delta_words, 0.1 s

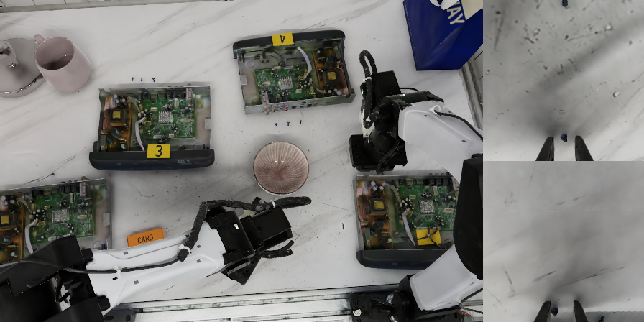R 263 819 266, 3 100 -4, 100 -3 2, 17. L -24 814 72, -1 100 -1, 85 0 -53, 18. Camera 833, 0 95 32, 100 0 0

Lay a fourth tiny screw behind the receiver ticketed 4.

R left 2 down 5 away 7 tipaway 1 tipleft 1 open 1 L right 1 down 6 away 1 tipaway 0 open 1
